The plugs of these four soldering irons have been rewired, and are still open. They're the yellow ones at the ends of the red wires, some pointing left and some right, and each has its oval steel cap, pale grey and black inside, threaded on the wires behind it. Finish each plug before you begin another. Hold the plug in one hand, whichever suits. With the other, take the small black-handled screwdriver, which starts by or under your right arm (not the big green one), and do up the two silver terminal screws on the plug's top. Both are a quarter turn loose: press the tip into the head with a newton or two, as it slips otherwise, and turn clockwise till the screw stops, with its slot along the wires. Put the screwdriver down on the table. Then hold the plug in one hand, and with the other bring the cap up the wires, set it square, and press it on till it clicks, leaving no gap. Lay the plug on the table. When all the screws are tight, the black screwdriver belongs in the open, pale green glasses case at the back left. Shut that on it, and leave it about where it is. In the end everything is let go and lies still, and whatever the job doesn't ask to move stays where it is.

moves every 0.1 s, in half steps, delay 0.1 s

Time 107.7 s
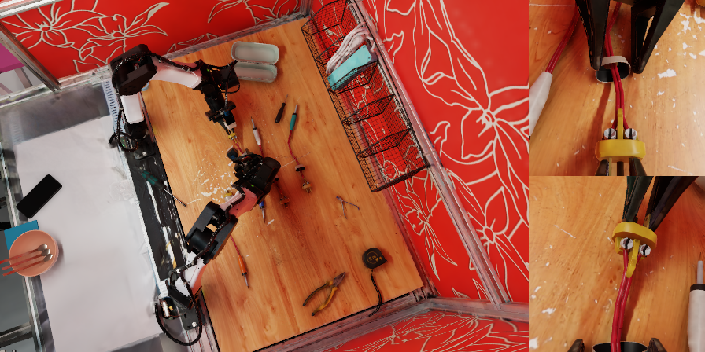C575 R487846367464552578572462558041 L475838382538568437414499448014

R509510501
R507506500497504501494 L500500500500500500504
R506502499497504501494
R503498499499502502491
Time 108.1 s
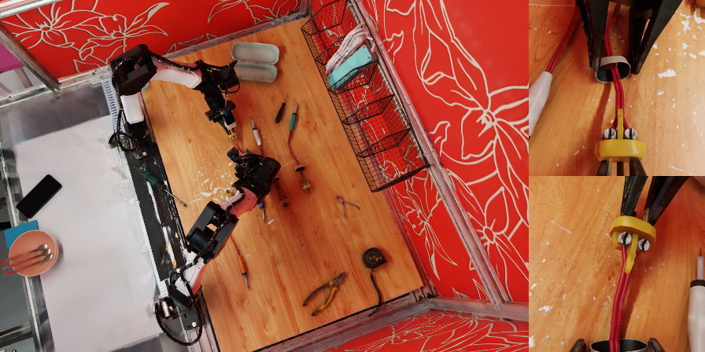C575 R487847367465552578573463557036 L475838382538568437414499448014

R503498499500502500494 L500500500500500500490
R503498499500502500490
R503498499500500500491 L500500500500500500504
R503498499500500500491
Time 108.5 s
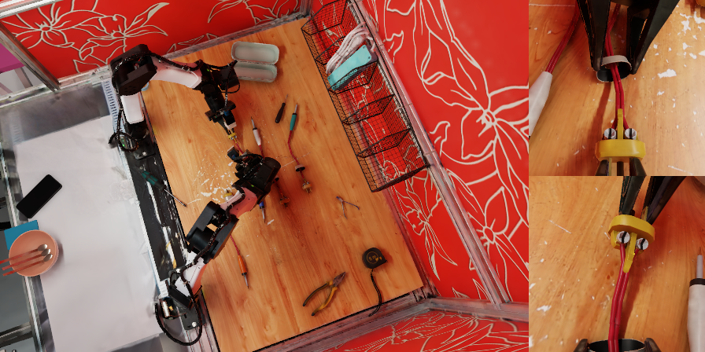C575 R488847367466552578573463557035 L475838382538568437414499448014

hold
L500500500500500500490
hold
R499498502497504501490 L500500500500500500504
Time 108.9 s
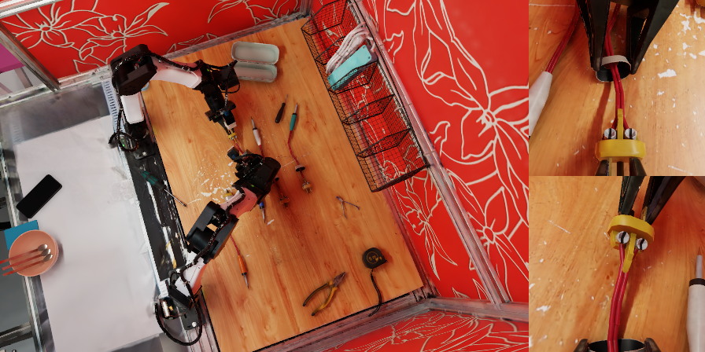C575 R488847368466552578573463557035 L475838382538568437414499448014

R498496503497508501490
R493494507496514499490
R487492513494520498490 L500500500500500500490
R482490512493524500490
